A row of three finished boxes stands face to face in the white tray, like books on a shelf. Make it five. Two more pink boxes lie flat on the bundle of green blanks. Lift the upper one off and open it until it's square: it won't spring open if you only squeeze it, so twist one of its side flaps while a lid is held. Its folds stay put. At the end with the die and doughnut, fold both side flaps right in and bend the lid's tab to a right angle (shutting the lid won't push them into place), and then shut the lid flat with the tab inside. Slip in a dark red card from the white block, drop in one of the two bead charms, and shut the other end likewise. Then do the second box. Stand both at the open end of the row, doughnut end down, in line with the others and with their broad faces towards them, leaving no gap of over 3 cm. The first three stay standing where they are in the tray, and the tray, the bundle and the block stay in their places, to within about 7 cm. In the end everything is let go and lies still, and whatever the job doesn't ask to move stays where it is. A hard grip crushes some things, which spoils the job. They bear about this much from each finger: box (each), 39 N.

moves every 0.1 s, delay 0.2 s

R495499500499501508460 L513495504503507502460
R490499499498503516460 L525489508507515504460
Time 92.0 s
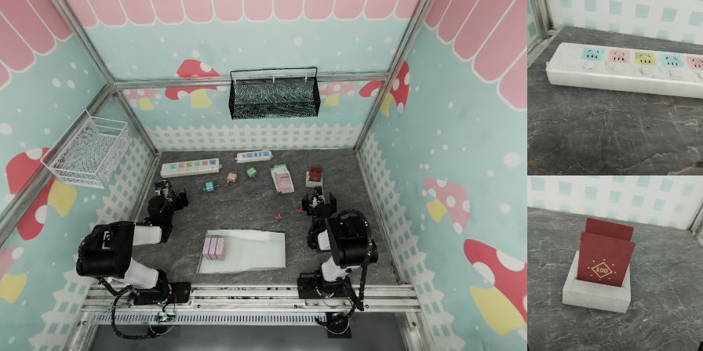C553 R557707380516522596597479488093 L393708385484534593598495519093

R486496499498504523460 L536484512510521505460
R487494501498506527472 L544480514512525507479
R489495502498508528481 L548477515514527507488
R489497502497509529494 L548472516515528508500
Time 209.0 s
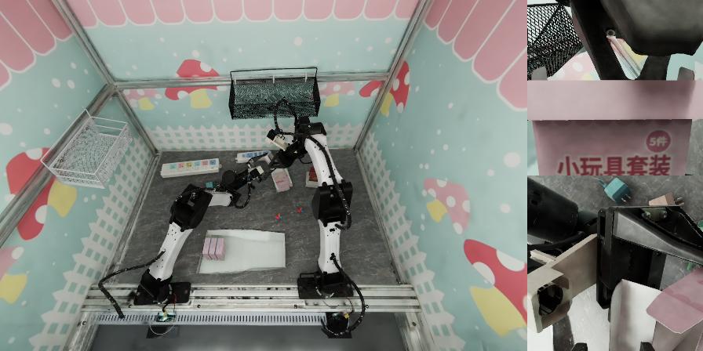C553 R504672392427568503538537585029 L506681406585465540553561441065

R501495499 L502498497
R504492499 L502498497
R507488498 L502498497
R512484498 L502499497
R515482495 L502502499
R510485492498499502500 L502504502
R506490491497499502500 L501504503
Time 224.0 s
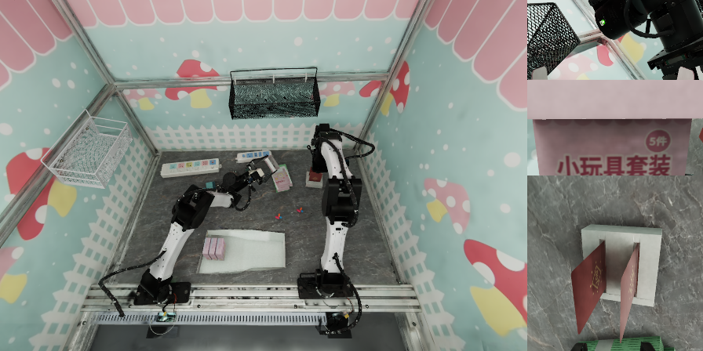C553 R558700408506597523486523404029 L506684405585465538552562441065

R499515491493500502500
R499518492494500502500
R499520493494501502500
R500522494494501502500
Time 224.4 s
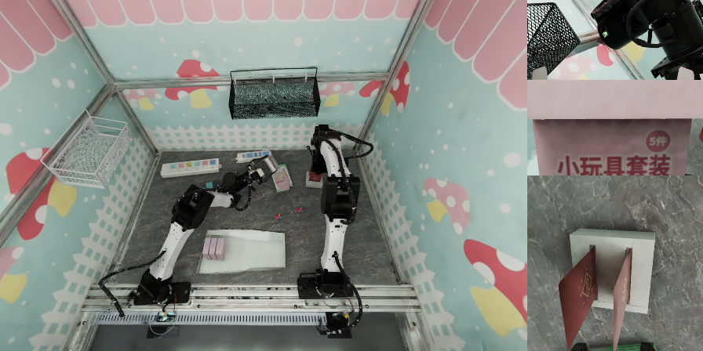C553 R559702407506598518486519403029 L506684405585465538552562441065

R500521496495501502500
R500520497495501502500
R499519496495501502485
R499517495495500502485
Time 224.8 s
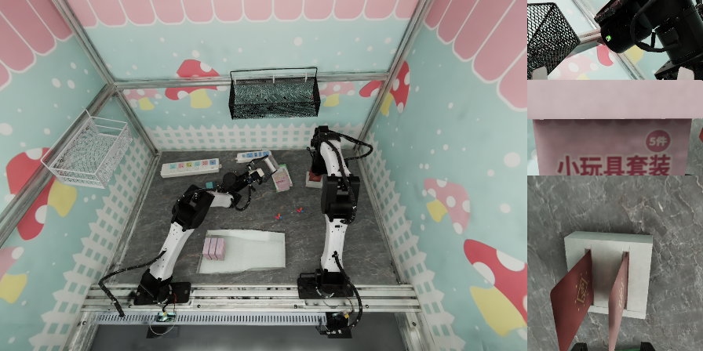C553 R559704407506598518486518403029 L506684405585465538552562441065

R498516494495500502491
R498515494495500502500
R498514494495501502500
R499512495496501502500
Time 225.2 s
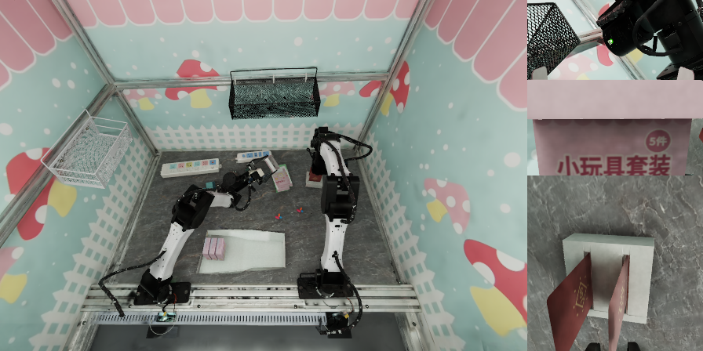C553 R559706407506598517486518403014 L506684405585465538552562441065

R499509496496501502500
R499505497
R499501498
R499498499
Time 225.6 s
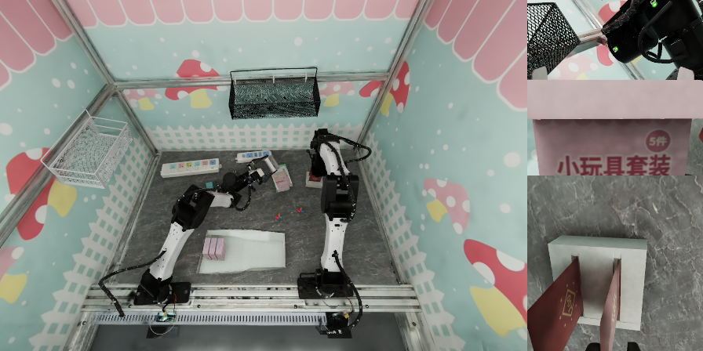C553 R559709406504599513486514402014 L506684405585465538552562441065

R500496500
R500496501
R500496501
R500496502
R500496502
R500495502
R500497502
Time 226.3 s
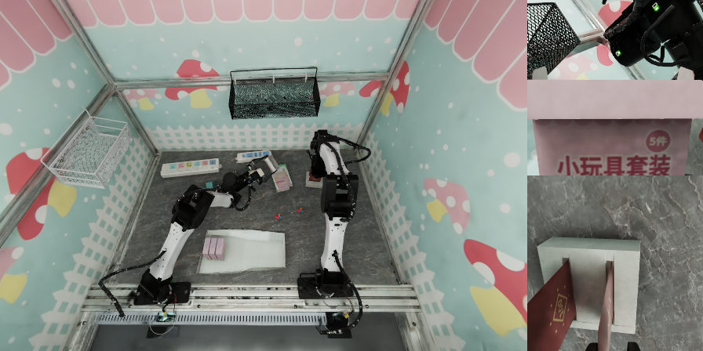C553 R558710406504599512485513402014 L506684405585465538552562441064

R500498501
hold
hold
R500499500501500500495
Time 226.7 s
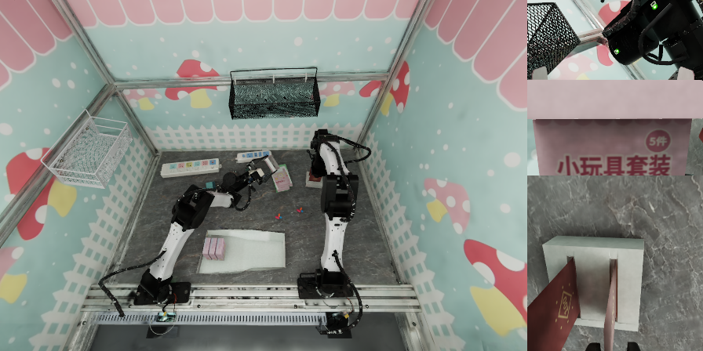C553 R558709406504599513485514402014 L506684405585465538552562441064

R500499500501500500495
R500499499500500500495
hold
hold
hold
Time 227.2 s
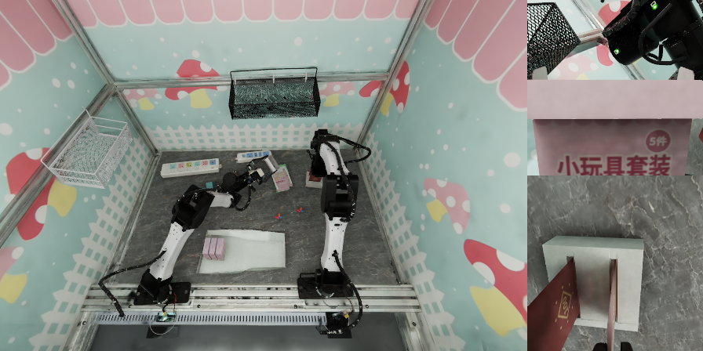C553 R558709406504599513485513402006 L506684405585465538552562441064

hold
hold
R500499499500500500496
hold
hold
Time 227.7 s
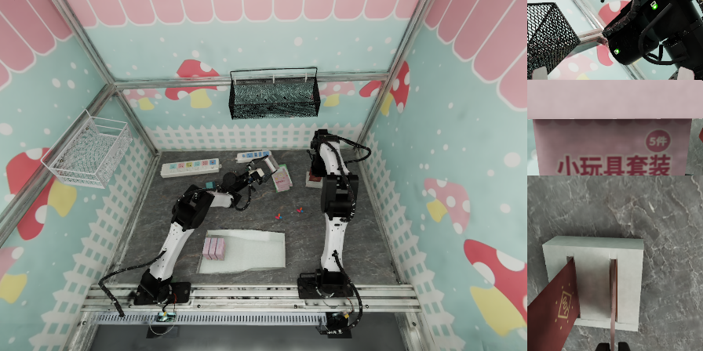C553 R558709406504599513485513402003 L506684405585465538552562441064

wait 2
R500486498500500500506
R500472496
R495460497502493499500
R491454498504487498500
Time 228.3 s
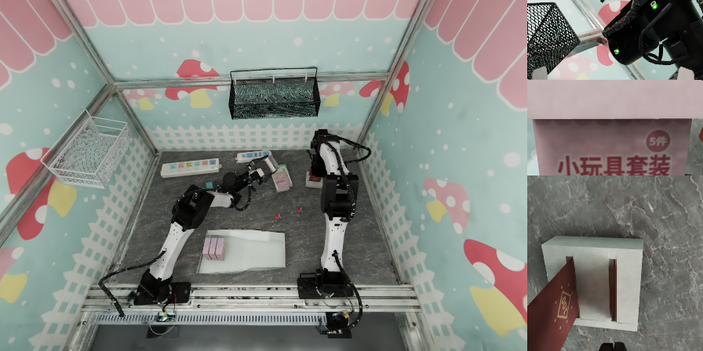C553 R558708405504599512485513402001 L506684405585465539552562441064

R485462495504480498500
R482469494504475497500
R478473495504471497500
R476476498506469496500
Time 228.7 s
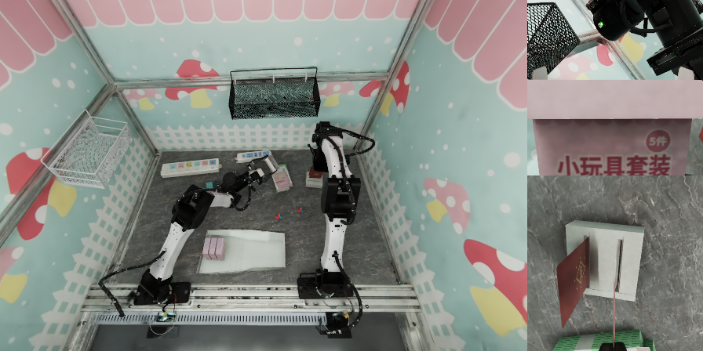C553 R557697405504599516494516401001 L506684405585465539552562441064

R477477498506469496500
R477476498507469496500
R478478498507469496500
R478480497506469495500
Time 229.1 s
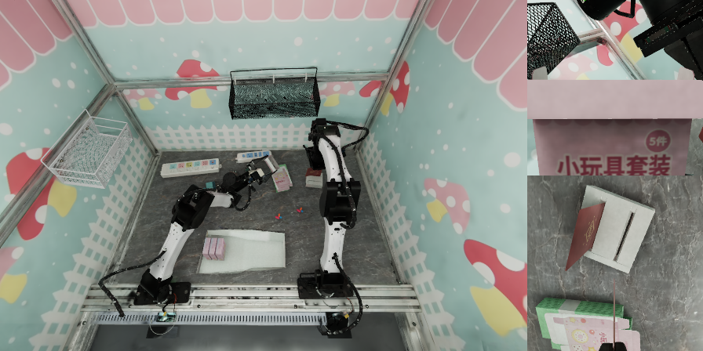C553 R551690403502598521521520404000 L506684405585465539552562441064

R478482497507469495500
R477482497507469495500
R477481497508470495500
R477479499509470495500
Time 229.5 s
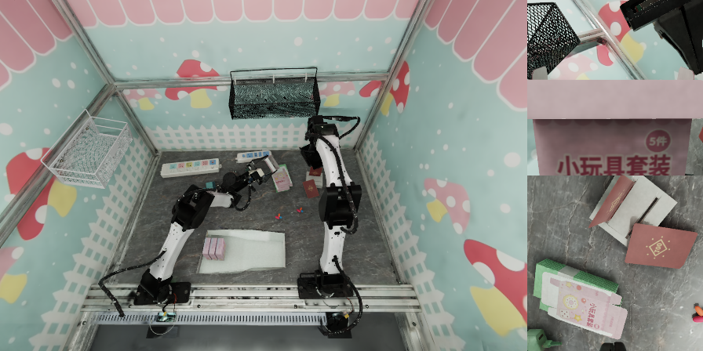C553 R545683400499597526550523417000 L506684405585465539552562441064

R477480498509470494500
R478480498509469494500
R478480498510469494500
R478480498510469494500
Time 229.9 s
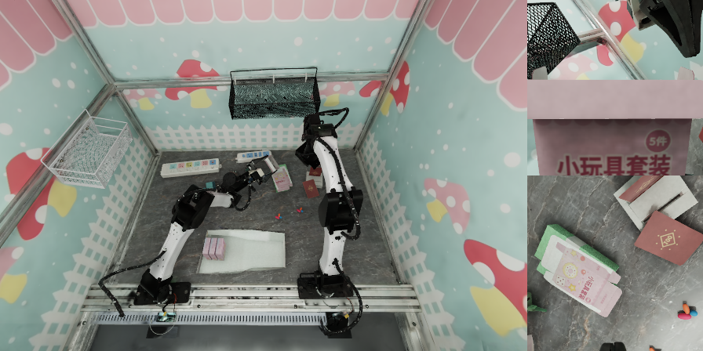C553 R539677397496595531572524435000 L506684405585465539552562441064

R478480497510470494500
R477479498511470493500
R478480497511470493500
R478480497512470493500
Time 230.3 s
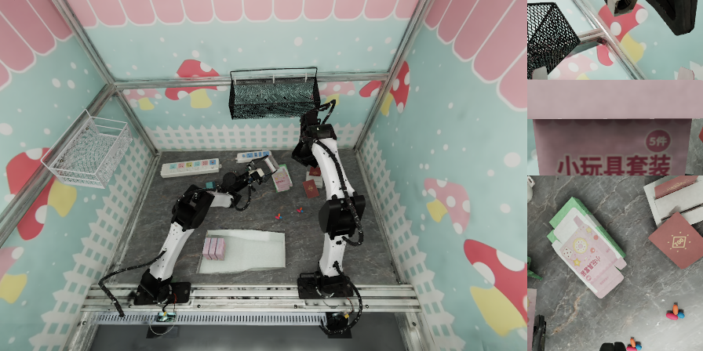C553 R535672394493594535586523455000 L506684405585465539552562441064

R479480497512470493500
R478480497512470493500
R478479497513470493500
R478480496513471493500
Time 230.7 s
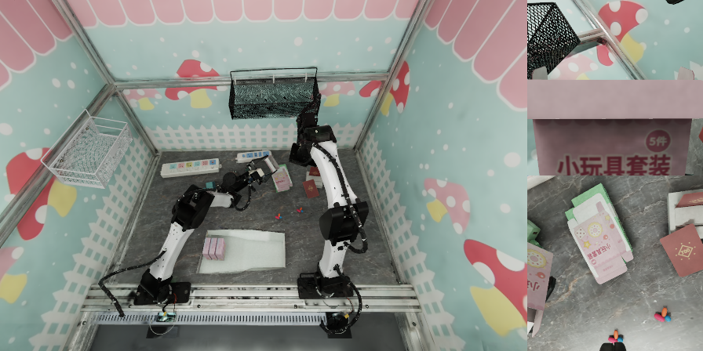C553 R531667390490592539596519481000 L506684405585465539552562441064

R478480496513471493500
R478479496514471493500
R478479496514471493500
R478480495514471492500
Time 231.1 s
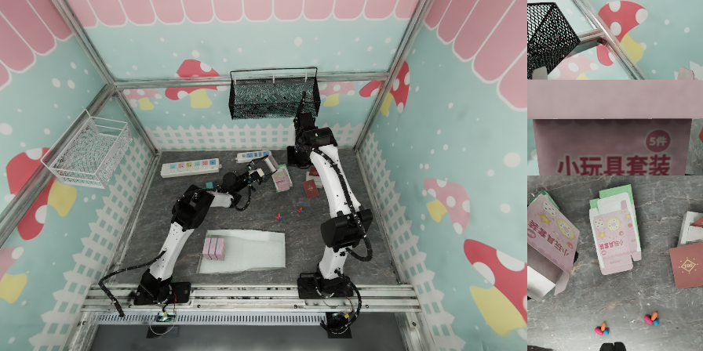C553 R526661385485589544599511512000 L506684405585465539552562441064

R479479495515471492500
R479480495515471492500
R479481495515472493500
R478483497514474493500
